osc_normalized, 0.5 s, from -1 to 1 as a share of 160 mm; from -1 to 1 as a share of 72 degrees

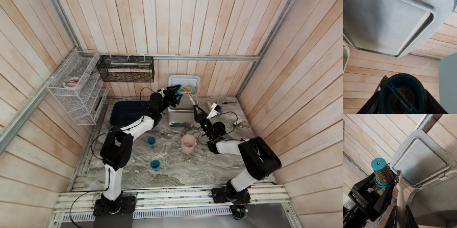R 418 -153 264, 89 36 26, 43 -51 -74, 9. L 505 -66 317, 64 -75 14, 14 29 95, 56. Camera -92 52 865, 61 -8 -79, -9 -100 3

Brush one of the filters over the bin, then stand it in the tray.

[-0.031, 0.049, 0.032, 0.020, -0.010, 0.033, 1.00, 0.005, -0.020, -0.027, 0.013, 0.001, 0.031, 0.65]
